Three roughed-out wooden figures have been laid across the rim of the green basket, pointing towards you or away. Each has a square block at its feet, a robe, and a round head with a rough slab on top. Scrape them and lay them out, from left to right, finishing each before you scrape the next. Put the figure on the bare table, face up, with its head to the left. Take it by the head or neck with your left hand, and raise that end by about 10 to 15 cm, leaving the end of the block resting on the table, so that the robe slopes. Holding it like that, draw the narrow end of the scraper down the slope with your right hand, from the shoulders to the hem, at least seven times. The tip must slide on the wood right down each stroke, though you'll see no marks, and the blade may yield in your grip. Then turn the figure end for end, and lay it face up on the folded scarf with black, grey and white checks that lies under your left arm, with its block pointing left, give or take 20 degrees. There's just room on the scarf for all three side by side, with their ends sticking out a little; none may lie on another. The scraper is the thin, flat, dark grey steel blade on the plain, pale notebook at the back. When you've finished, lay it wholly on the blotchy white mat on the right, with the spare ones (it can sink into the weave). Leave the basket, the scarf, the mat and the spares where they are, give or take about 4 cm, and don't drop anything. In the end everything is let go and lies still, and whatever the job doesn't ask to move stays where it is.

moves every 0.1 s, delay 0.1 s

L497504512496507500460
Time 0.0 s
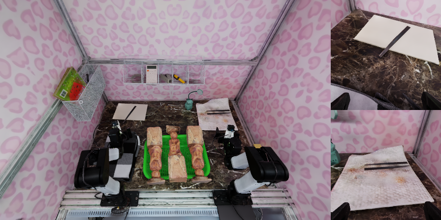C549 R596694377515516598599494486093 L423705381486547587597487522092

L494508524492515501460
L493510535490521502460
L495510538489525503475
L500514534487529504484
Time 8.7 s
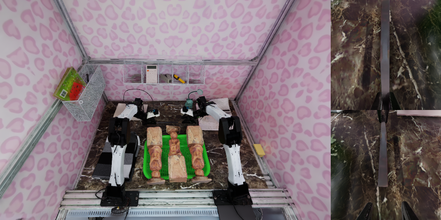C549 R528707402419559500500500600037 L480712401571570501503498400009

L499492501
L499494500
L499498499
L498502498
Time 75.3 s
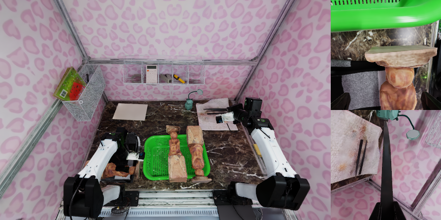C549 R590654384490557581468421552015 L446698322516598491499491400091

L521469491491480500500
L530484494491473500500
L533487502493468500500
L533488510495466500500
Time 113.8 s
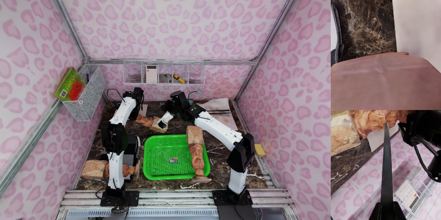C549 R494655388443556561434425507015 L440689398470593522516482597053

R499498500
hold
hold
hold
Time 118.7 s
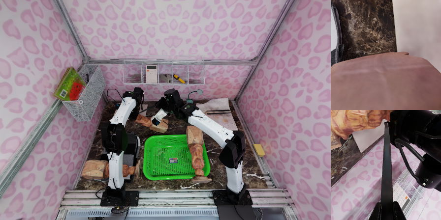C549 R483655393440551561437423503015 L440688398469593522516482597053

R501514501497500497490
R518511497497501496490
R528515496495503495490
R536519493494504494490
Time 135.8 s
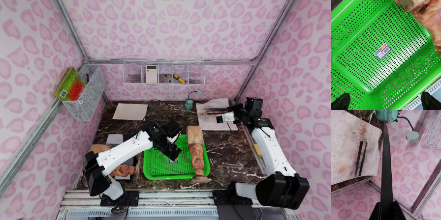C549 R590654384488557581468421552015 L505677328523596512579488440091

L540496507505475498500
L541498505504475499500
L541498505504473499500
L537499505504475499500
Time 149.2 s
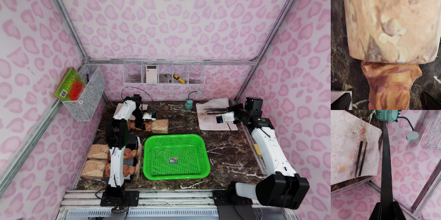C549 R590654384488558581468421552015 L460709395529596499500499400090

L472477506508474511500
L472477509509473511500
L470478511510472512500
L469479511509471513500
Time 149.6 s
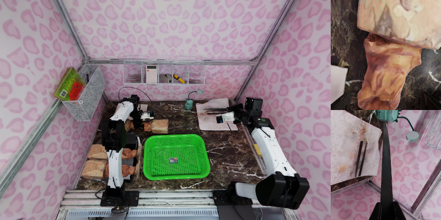C549 R590654384488558581468421552015 L455707393521598506523501403090

L468478510509471513500
L468477510509471513500
L473479508506455507500
L479480507504439500500
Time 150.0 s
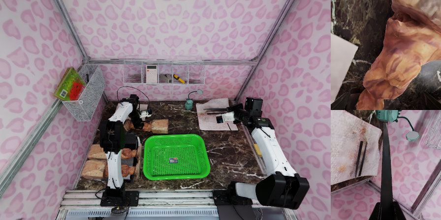C549 R590654384488558581468421552015 L449706394509599512547506412090

L484481506503426494500
L486481505502420492500
L487481504502416490500
L488481504502414490500
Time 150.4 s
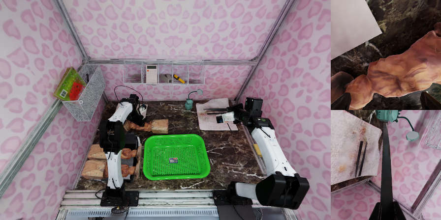C549 R590654384488558581468421552015 L448706395506599513595498468090

L488481505502413490500
L488481504502413490500
L488481504502413489500
L489481505502413489500
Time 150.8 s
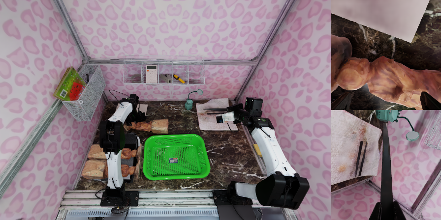C549 R590654384488558581468421552015 L448706395506599513587489548090

L489481504502413489500
L489481504502413489500
L480490504501436488500
L471498503502460486500
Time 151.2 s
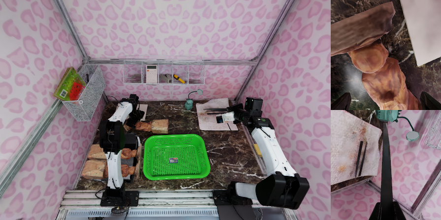C549 R590654384488558581468421552015 L448706395506599513535485593090

L472498502503478490500
L475500503504489492500
L485498507505496493500
L489502506505499494500
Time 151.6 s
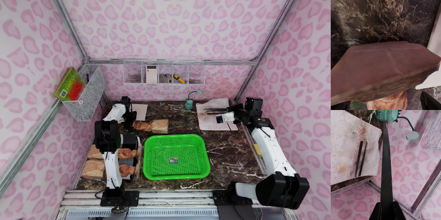C549 R590654384488558581468421552015 L440710395516598514506485599090

L489504505504500495500
L489507503503500498500
L492508503
L495509503
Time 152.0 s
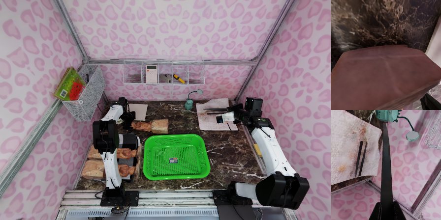C549 R590654384488558581468421552015 L439711396522596517503482598090

L495510503501501503500
L495511503501501503500
L495512502500501503500
L496510501500501503500
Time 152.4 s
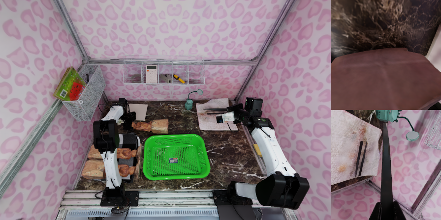C549 R590654384488558581468421552015 L439714397523596517503481598090

L495507501500501503500
L495504500501501504500
L495502499501501504500
L494502499500501504500
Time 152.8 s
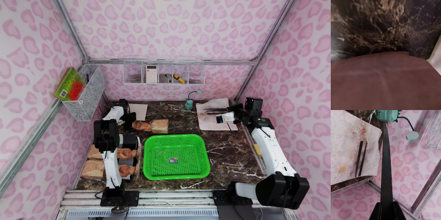C549 R590654384488558581468421552015 L439716398523596517503482598090

L494500500501501504500
L494499500501501503500
L495499500501501503500
L496499500
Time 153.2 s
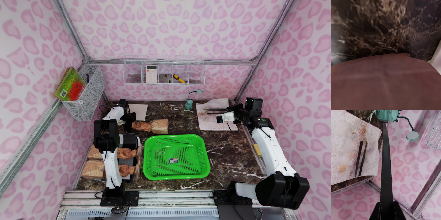C549 R590654384488558581468421552015 L439716397522596517504481598090

L497499500
L499498500
L500498500
L500498500
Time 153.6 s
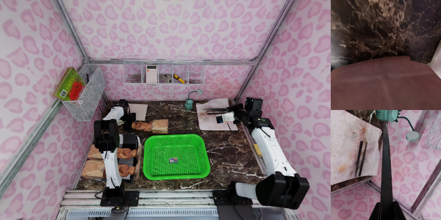C549 R590654384488558581468421552015 L438717397521596517505482598090

L500497500
L500497501
L500497501
L500497501
L500497501
L500497501
L500497501500500500460
L500498501500500500460
L500497502501500500460
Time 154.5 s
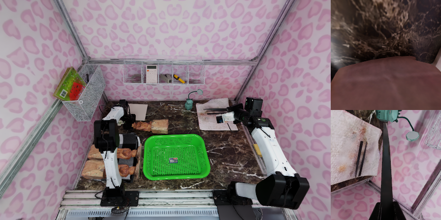C549 R590654384488558581468421552015 L438716398521596518505481598054

L499499499500499500460
L499499499500500500460
L499499499500500500460
R485499500500497499490 L500493499500500503490
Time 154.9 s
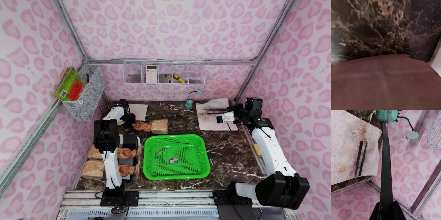C549 R590654384488558581468421552015 L438716398521596517505481598054

R470498500501494498490 L501487499500500507490
R463498500501492498490 L502483499501500509490
R462497500502492497490 L500477500502500511490
R464496500502493497490 L501473502503501512490
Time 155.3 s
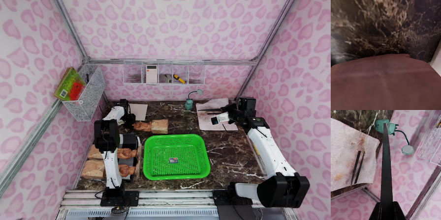C549 R580655384481558579462421549015 L438715397517597516504483598054

R461496501503492497490 L502472502503501512490
R474496502503495498490 L502477502502501509490
R474495504503496498490 L502476502503500510490
R470495505503495498490 L504473502503501510490
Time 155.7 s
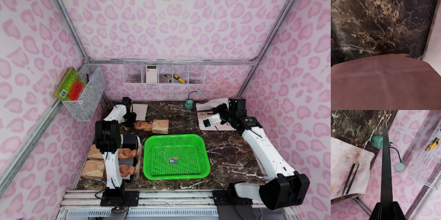C549 R567654383475557578455422543015 L439711396509598516506483598054

R460495505503492498490 L505470503504501512490
R471492505504495499490 L504472504504501509490
R472488506505495499490 L505472503504501509490
R469487507506495499490 L506472503504501510490
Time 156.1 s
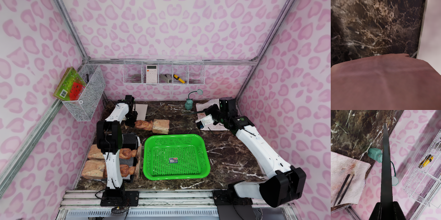C549 R556656382469558575450423539015 L440707396500599516507484598054

R459487507506492498490 L507470503504501511490
R470490506505495499490 L506474502504501509490
R471489506505495499490 L506474501504500509490
R468488506506494498490 L507474500504500509490
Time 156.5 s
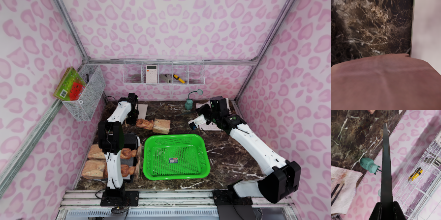C549 R543655382463557573445423532015 L441703397492598517510483598054

R458487506506492498490 L508471501504500511490
R468489506505493499490 L507475500503500509490
R470490506505494499490 L507476500503500509490
R468489506506493499490 L508477499503499509490
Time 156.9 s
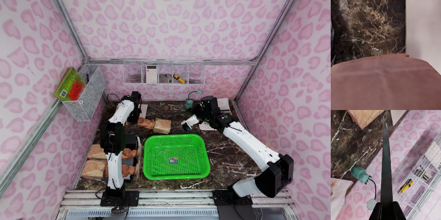C549 R532654382457557571441423526015 L443698397484597519512483598054

R458488506507491498490 L509476499503499510490
R466489505506493499490 L507480500502499508490
R468492507505494499490 L506482500502499507490
R468493508505494499490 L505484501502499507490
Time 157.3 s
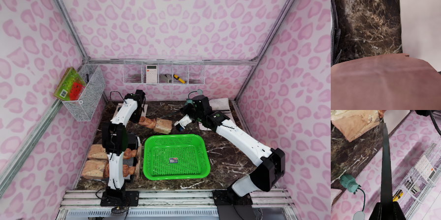C549 R520654382451556567438424518015 L446692396477595520514482597054

R463493509505493499490 L505486501502499507490
R467495507504494499490 L503489502502499507490
R474496508503496500490 L501494503501498505490
R480496508503497500490 L499497503501498504490
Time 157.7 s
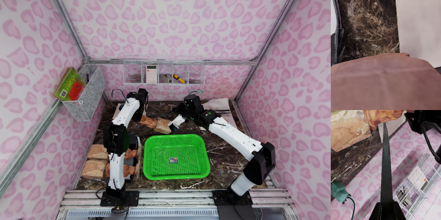C549 R510655383448556565436424513015 L448689396473594522515482597054

R482497508503498500490 L498498504501498503490
R484497507503498500490 L498499503501498503490
R486497507503498500490 L498499503501498503490
R488496507 L498499504501499503490
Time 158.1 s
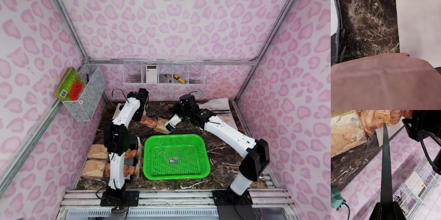C549 R505656384446556563435425511015 L448689396472594521515482597054

R488495507 L497499504501499503490
R488495507502499501490 L497500503501499502490
R488495507 L497501503
R491496507 L497501503
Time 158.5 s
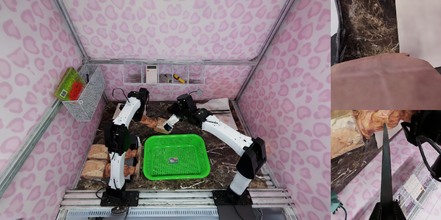C549 R502656385446556562435425510015 L448688396472594521515483597054

R494497504 L498501503
R495496504 L498501502
R496495504 L499501502
R496495504
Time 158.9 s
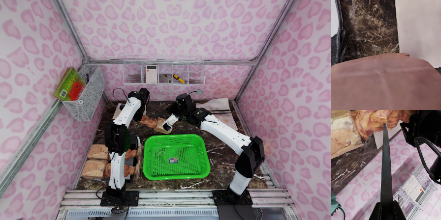C549 R501657385445556562435425510015 L448688396470593521515483597054

R497496504
R497497503
R499497503
R499498502
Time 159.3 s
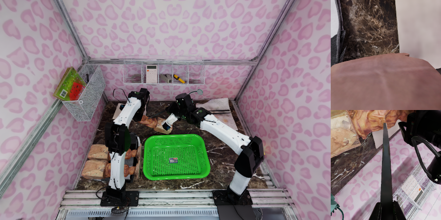C549 R500656386445555563435425509015 L448688396470593521515483597054

R500498501
hold
hold
hold
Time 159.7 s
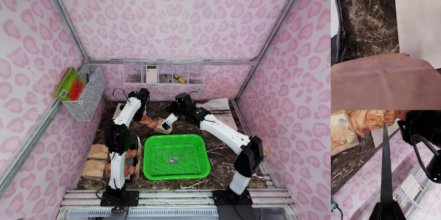C549 R500655386445555563435424509015 L448688396470593521515483597054

hold
R494493502501498501490
R488486505503497502490
R480487507503497502490
R475494507502496501490
R472511506499496499490
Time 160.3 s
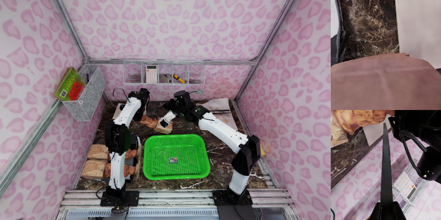C549 R496651389443551565437422505015 L448688396470593521515483597054

R472523507497496497490
R487524504496497496490
R501519501496499496490
R518512497497501496490
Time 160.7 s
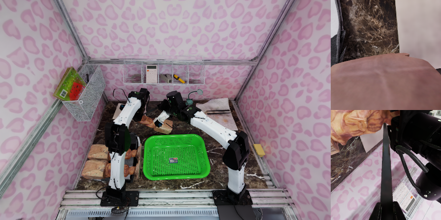C549 R488656391442552562436423505015 L448689396470593521515483597054

R528515494495502496490
R537519492494503495490
R543522491493504493490
R541523490492504493490
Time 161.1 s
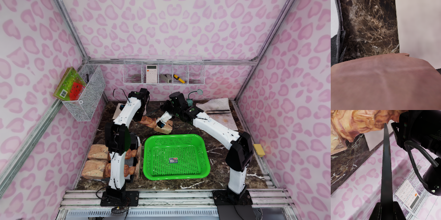C549 R494658391444553563436424507015 L448689396470593521515483597054

R538524489492504493490
R533524489492503493490
R531524489492503493490
R529507486496502496490
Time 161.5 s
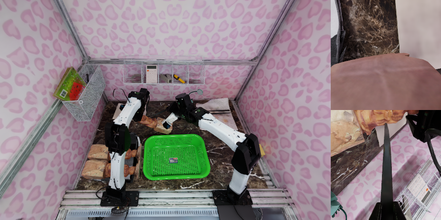C549 R503661391448557564434426513015 L448689396470593521515483597054

R529489482499502498490
R507475485502499501490
R485464492506496504490
R469470499506494504490
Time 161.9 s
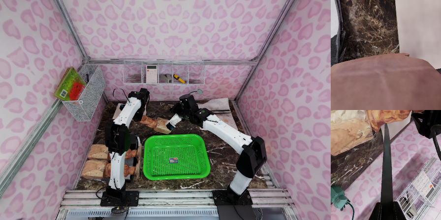C549 R507659388449557564434426514015 L448689396470593521515483597054

R459481502504493503490
R459498505501493500490
R466517507498495498490
R472526506497496496490
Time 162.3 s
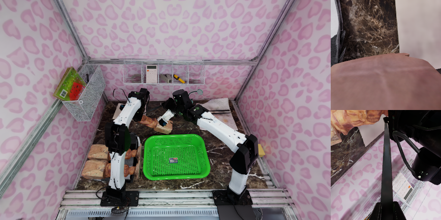C549 R494650390442550564438422504015 L448689396470593521515483597054

R488523502496498496490
R501516500497499497490
R518510497497502497490
R528514495496503496490
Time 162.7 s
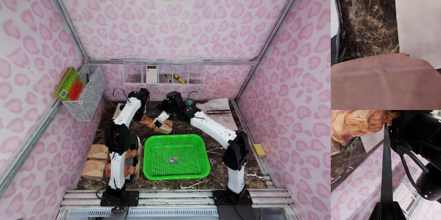C549 R488656391441552562436423505015 L448689396470593521515483597054

R537518492494504495490
R543521492493504493490
R542523492492504493490
R539524490492504493490
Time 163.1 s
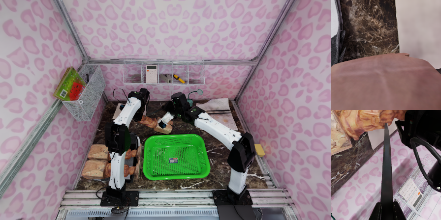C549 R496659391445554563435424509015 L448689396470593521515483597054

R534524489492503493490
R531524488492503493490
R529506485496502496490
R529488482499502499490
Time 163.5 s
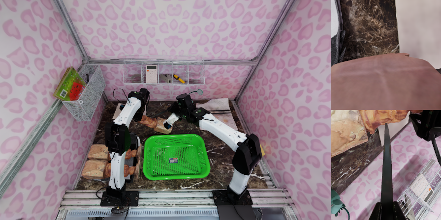C549 R504662390449558564434426514015 L448689396470593521515483597054

R507475485502499501490
R485464492506496504490
R468470499506494504490
R459482502504493503490
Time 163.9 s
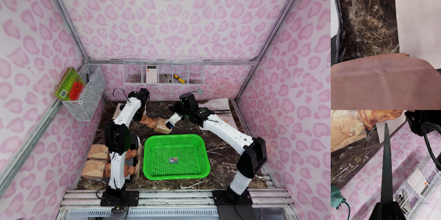C549 R505654388447554565436424511015 L448689396470593521515483597054

R459499505501493500490
R466517507498495497490
R472524507497496496490
R488522503496498496490
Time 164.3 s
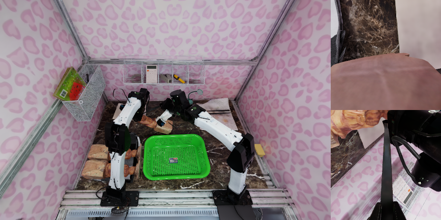C549 R490653391441551563437422504015 L448689396470593521515483597054

R502517500497499496490
R519513497496501496490
R529514495496503496490
R537518492494504495490
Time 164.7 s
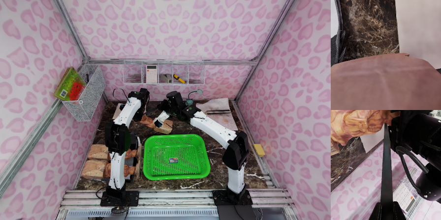C549 R489656391442552562436423505015 L448689396470593521515483597054

R543521491493505493490
R542523491493505493490
R540525490492504493490
R535524490492504493490
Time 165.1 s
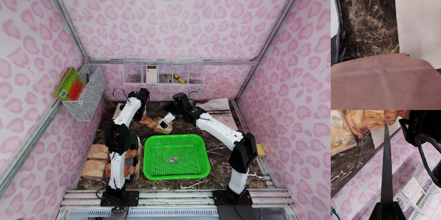C549 R499659391446555563435424510015 L448689396470593521515483597054

R531524490492503493490
R529506486496502496490
R529488482499502498490
R513478482502499500490
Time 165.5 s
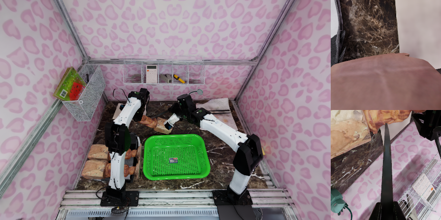C549 R507663389450559563433427515015 L448689396470593521515483597054

R496469486505497502490
R489479490503496502490
R488486492502496501490
R491494494500497500490
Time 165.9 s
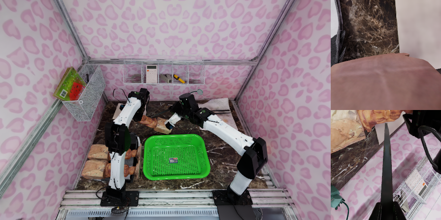C549 R504654386446554565436424510015 L448689396470593521515483597054

R493500496
R492503497499497499490
R492505497499497498490
R494505497498498498490
